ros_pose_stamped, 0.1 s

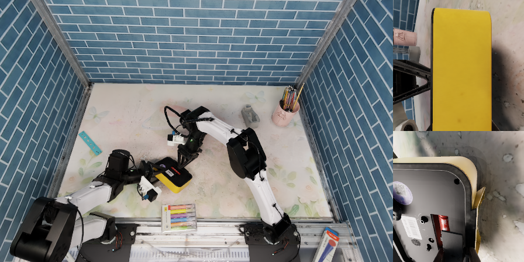R 255 38 61, -57 43 -70, 50 -49 -71, 20. L 216 121 63, 28 -83 -48, -44 34 -83, 41. Camera -98 -5 909, 52 -2 -85, 0 -100 2
right_pose: {position: {x: 0.2553, y: 0.0382, z: 0.0607}, orientation: {x: -0.844, y: -0.374, z: 0.188, w: 0.336}}
right_gripper: {position: 0.0204}
left_pose: {position: {x: 0.2164, y: 0.1207, z: 0.0631}, orientation: {x: -0.269, y: 0.818, z: -0.509, w: 0.004}}
left_gripper: {position: 0.0408}

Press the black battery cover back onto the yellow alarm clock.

right_pose: {position: {x: 0.2545, y: 0.0438, z: 0.0811}, orientation: {x: -0.840, y: -0.375, z: 0.177, w: 0.350}}
right_gripper: {position: 0.0184}
left_gripper: {position: 0.0000}
